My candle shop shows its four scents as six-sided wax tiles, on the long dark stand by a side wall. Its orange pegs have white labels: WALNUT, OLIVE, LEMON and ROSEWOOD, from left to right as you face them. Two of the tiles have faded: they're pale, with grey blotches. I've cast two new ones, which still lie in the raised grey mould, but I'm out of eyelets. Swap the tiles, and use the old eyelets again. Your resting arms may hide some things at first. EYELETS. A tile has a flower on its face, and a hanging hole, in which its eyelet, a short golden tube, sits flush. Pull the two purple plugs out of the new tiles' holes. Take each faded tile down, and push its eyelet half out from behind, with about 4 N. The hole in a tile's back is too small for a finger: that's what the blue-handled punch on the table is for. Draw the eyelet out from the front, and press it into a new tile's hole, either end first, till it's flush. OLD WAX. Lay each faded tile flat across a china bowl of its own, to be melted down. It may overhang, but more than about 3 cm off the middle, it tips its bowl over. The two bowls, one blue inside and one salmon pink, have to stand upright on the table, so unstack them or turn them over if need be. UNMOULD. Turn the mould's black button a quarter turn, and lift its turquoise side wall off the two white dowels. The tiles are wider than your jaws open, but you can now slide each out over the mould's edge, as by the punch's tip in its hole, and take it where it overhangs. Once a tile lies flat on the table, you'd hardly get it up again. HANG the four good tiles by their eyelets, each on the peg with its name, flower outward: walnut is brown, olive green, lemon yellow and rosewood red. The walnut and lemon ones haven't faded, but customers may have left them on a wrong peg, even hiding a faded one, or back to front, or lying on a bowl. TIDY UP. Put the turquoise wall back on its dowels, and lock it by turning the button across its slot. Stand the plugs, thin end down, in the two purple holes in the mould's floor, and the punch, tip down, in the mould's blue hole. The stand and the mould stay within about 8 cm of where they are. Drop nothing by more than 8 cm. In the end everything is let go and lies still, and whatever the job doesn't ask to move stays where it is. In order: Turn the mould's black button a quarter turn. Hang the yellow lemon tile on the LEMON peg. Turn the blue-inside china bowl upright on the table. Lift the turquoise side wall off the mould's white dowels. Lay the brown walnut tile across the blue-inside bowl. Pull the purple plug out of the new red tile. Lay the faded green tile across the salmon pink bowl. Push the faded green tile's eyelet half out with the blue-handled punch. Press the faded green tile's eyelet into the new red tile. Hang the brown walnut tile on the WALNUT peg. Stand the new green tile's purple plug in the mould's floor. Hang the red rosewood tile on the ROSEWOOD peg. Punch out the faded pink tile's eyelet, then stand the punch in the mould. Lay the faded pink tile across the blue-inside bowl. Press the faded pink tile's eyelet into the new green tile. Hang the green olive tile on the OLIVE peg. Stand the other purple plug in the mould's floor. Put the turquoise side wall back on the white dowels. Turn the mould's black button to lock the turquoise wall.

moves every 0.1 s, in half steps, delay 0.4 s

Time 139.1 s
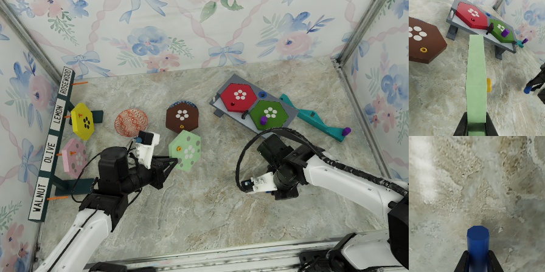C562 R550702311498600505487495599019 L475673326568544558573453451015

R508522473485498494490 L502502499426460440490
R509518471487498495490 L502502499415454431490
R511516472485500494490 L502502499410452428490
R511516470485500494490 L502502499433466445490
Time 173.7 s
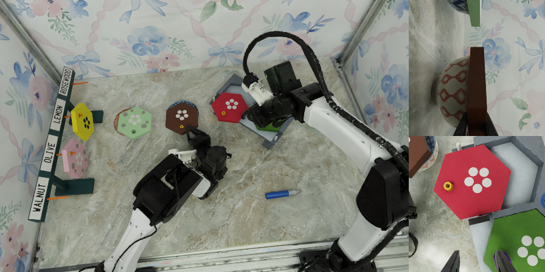C562 R535674363466586538579504561037 L481694364448504585498400503015

R525478491520472511500
R527484490520472511500
R530482495521476509500
R513476499521480509500
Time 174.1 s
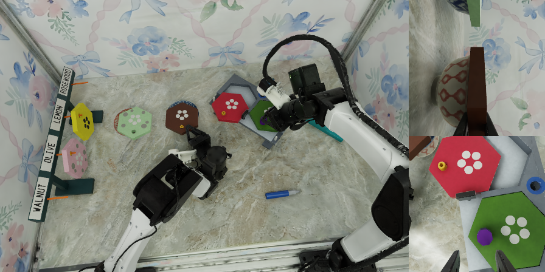C562 R545673359460584537574505567037 L481694364447504585498400503015

R490480506519482508500
R479486512517486508500
R478492515515490508500
R479498518515492506500
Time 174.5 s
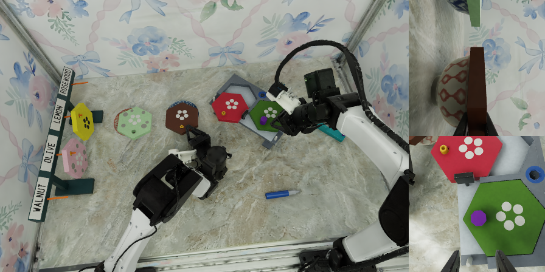C562 R551675356456583535568506573037 L481694364447504585498400503015

R477504517513492505500
R476508517511492505500
R475510519511492505500
R477510517509494504500
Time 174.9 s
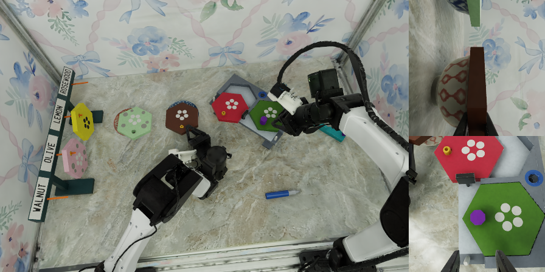C562 R552674357453581536565504576037 L481694364447504585498400503015

R482506514509494504500
R485502513509496504500
R487500511507496504500
R488502509507496504500
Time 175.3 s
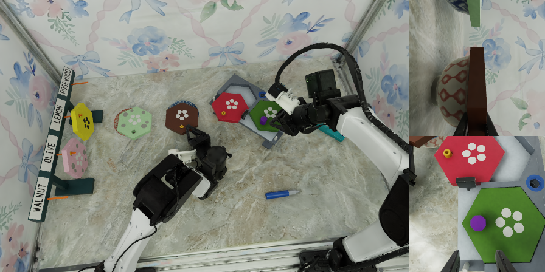C562 R550675358453580536564503576037 L481694364447504585498400503015

R488500509507496504500
R490502508507496504500
R490500506505496503500
R493498504
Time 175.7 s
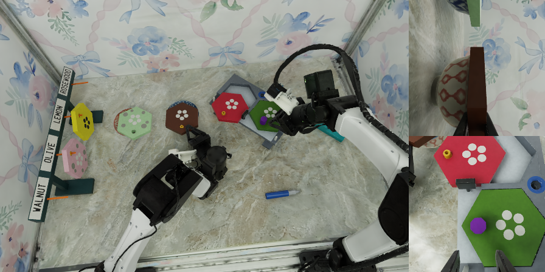C562 R549676358452580537564503577037 L481694364447504585498400503015

R495496503
hold
hold
hold
